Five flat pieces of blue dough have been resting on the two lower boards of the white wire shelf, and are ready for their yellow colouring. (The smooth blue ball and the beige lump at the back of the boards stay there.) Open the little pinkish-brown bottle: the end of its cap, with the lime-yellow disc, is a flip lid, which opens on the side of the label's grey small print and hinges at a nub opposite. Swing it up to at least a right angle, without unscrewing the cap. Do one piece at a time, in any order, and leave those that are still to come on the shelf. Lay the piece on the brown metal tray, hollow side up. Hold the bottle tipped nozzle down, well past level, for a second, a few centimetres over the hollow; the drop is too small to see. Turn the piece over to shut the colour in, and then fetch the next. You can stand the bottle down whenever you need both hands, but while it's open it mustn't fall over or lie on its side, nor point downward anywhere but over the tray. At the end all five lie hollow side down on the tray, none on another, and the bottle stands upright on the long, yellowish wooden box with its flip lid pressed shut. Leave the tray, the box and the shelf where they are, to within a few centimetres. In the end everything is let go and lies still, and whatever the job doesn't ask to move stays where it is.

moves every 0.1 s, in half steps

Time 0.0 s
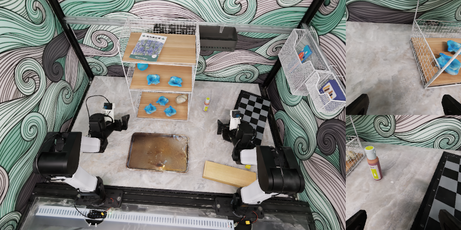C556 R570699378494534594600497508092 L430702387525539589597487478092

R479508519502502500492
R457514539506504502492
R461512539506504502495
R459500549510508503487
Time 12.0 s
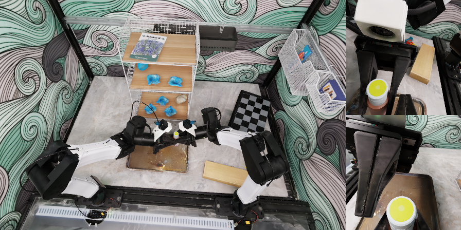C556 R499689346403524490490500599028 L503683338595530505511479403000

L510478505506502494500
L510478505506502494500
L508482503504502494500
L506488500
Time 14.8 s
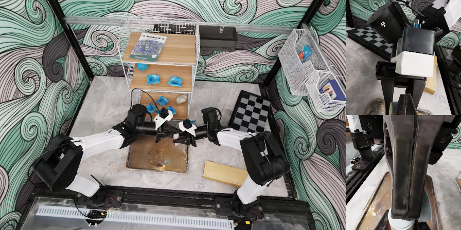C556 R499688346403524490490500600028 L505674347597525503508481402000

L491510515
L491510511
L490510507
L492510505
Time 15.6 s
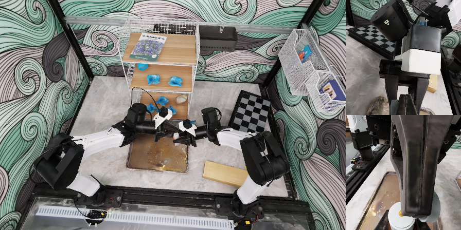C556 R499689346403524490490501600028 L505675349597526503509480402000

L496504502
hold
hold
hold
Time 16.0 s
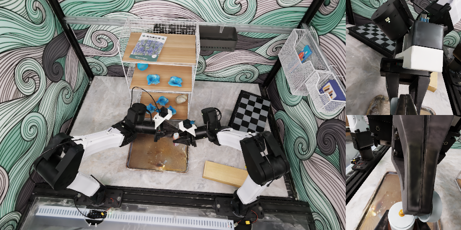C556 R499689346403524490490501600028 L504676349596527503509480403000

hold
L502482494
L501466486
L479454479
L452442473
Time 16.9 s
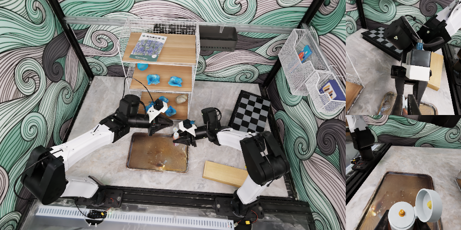C556 R499689346403524490490501600028 L498663352593533514518489402008

R524494504494512498490 L477496552519470543507
R549486511486522495490 L474500556519468545505
R571476515480534493490 L476502556517468545508
R584468524475542490490 L480504555517468547505
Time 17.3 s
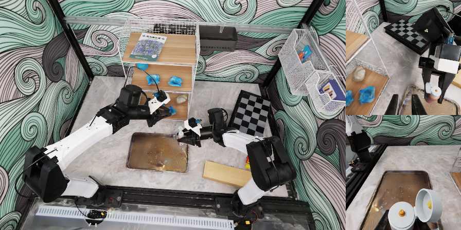C556 R507686347403525499500506600028 L496658362582547532534506406017

R586474522471544488490 L480504557519468547507
R586482520467546486490 L478500560519468547505
R559498512471532490490 L478498562521466547507
R532508504477520491490 L478496564521466545505
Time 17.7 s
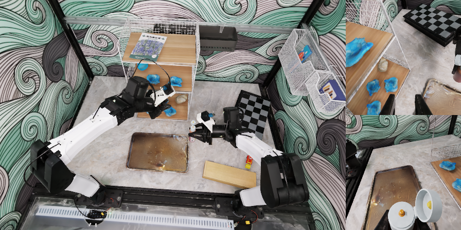C556 R518681350405529514519515597028 L494655371566558549544524413026

R512516499484510495490 L482496567521466545506
R506514500490506497490 L484496567521468543500
R504508502494506496490 L487500551516474533500
R504506504496504496490 L493506539512480527500
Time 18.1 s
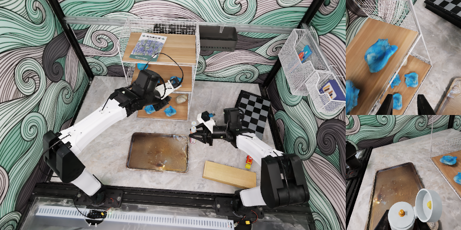C556 R519682349406530515521519596028 L494654381549562561549539422030

R504504504 L498508532509484521500
L504504532509486517500
L506502528509488513500
R500498504 L505500522507490512500
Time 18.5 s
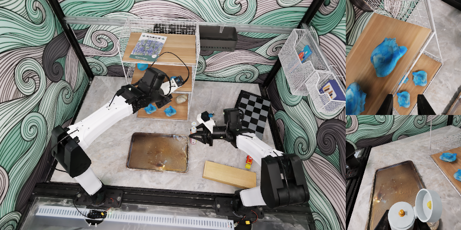C556 R519683349407532515523521595028 L494655386539564567549547427030

R500496504 L507498518507492510500
R500496502 L509498515507494510500
R500496502 L509500513505494508500
R500496502 L509502515505494508500
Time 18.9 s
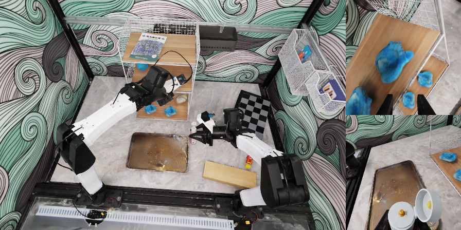C556 R519683350407532515523521595028 L495655389535563569549550429030

R500496502 L507502510504494506500
R500496502 L506502504502496504500
R500496502 L506500498
R500496502 L506500498
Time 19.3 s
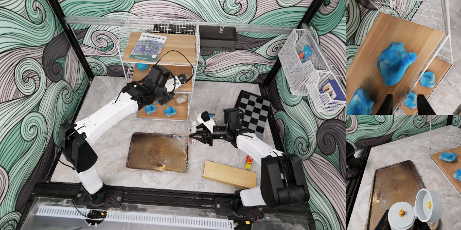C556 R519683350407532515523521595028 L495655391533563570549552430030

R500496502 L506500498
R500496502 L506500498
R498496502 L506500498
hold
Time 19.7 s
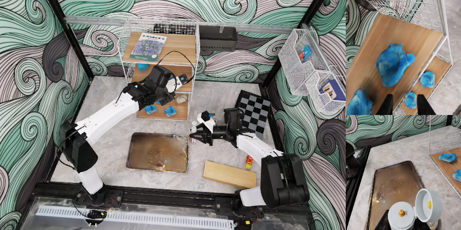C556 R519683350407532516523521595028 L496655390532563570549552430030

hold
hold
hold
L500500500516528533500
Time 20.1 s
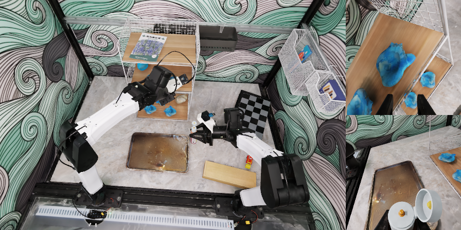C556 R519683350407532516523520595028 L496655390532563571549553431030

L500500500531558568500
L502500500545582597500
L502500500552596611500
L509500509538574586500
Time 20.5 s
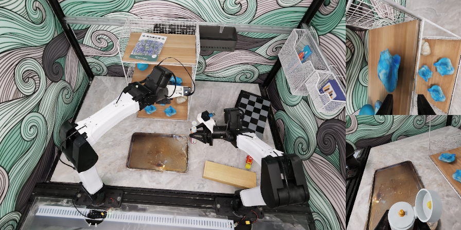C556 R519683350407532516523520595028 L496655390531563571497575434030

L515498521524548555500
L518498527512526527500
L514502525505514516500
L507504522503508510500
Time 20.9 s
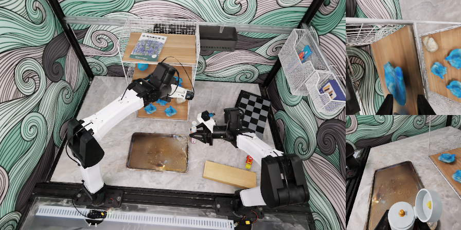C556 R519682350407532516523520595028 L500654394532563571476578442030

L505504522500504506500
L503504522
L505504522
L504504524
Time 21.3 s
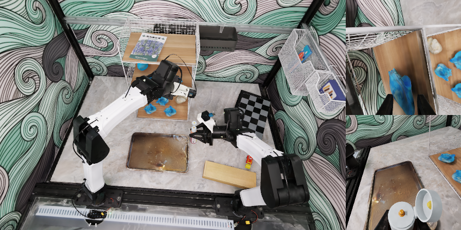C556 R519682350407532516523520595027 L502654397532562571475578443030

L502504524
L493510515498502502483
L488516503498502502483
L488518497498502502491
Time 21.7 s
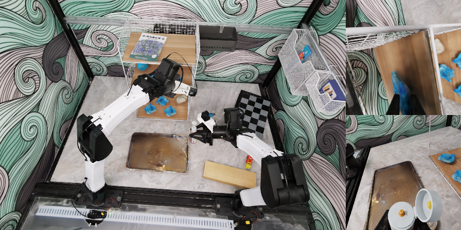C556 R519682350407532516523520595027 L503654399531563571474578443014

L490516497
L492502499500502498486
L492498499500502498486
L488502495498502500495
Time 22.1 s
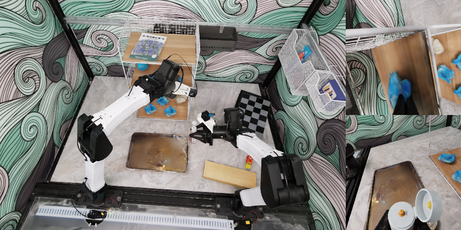C556 R519682350407532516523520595027 L503656400531563571474578443003

L488502495
L488504495
L490502495
L490498495
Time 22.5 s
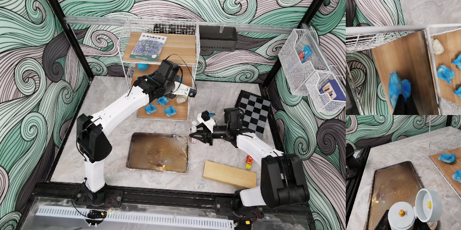C556 R519682350407532516523520595027 L503656400532562571474578443003

L490494495
L489474491514500495498
L489454485527500488498
L491456489527500490498
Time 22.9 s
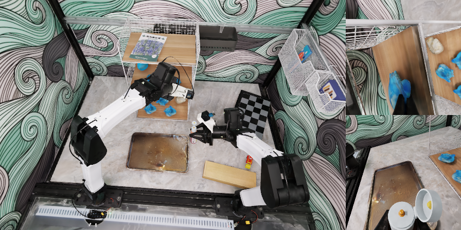C556 R519682350407532516523520595027 L500656397534560573474580446003

L502456500521500491498
L511456513519498491498
L511458513515498491498
L509464509514498493498
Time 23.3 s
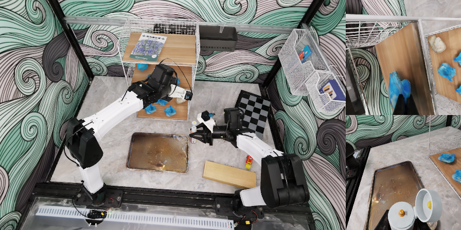C556 R519682350407532516523520595027 L500654397534557575475582448003

L509464509514498493498
L509466507512498493498
L506472506510498495498
L504480502506500496498
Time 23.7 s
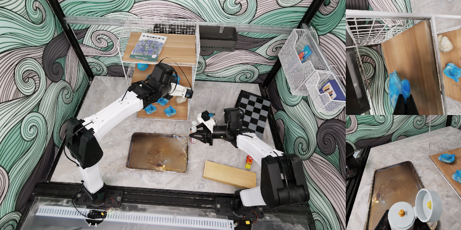C556 R519682350407532516523520595027 L500652399534553577477585452003

L504484500
L504488498
L504490496
L504490496
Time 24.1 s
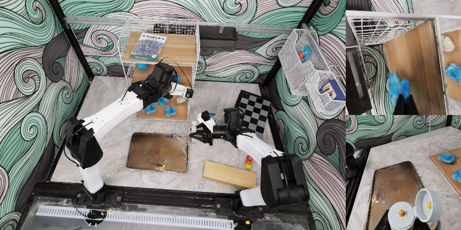C556 R519682350407532516523520595027 L500651399535552578478585453003

L502492496
L500496498
hold
hold
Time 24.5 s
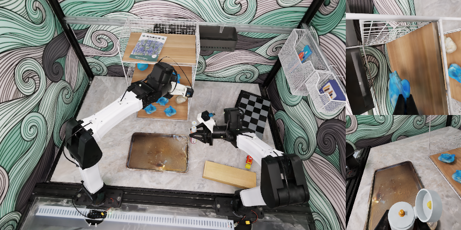C556 R519682350407532516523520595027 L501650398535551578479586453003

L500504500
L500504500
L500504500
L500504502
L500504500
L500504500
L500504500
L500506500
L486504473498502502498
L474504446498504502498
L474506444496504502498
L471504434498506502498
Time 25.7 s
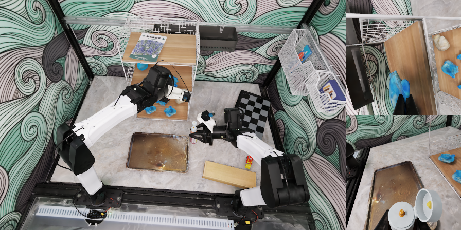C556 R519682350407532516523520595027 L498649393536552578477585453003

L471510432498508502498
L464528418494508504498
L476522437496508504498
L474530444496510502498
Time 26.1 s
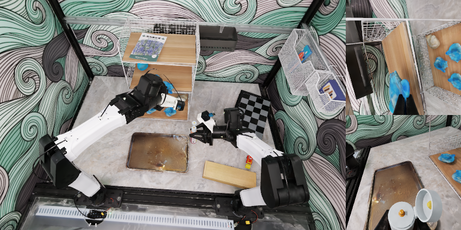C556 R519682350407532516523520595027 L492648381539551577476586454003

L468548444494510504498
L462566434492512507498
L475550452494510504498
L479550459498512500498
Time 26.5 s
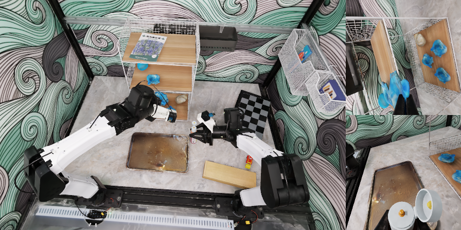C556 R519682350407532516523520595027 L485654372540554574473584453002

L480560465498514500498
L471582460496514502498
L480564471496512502498
L479562479498512500498
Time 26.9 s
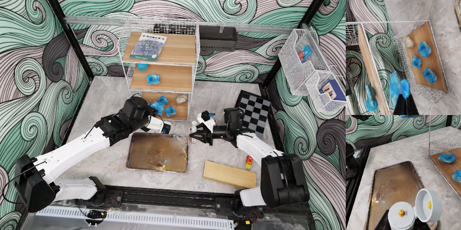C556 R519682350407532516523520595027 L481663365543557570469582452002

L477564482500512498498
L468582474498512500498
L477566480498512500498
L481562481500512500498
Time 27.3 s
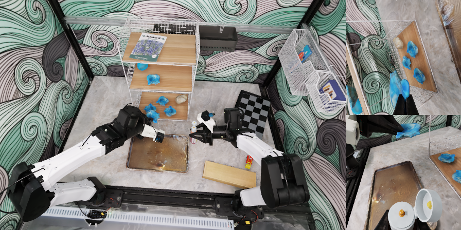C556 R519682350407532516523520595027 L476674361546558568467581453002

L479564479500514498498
L472580472500514500498
L478566477498512500498
L480564477498514500498
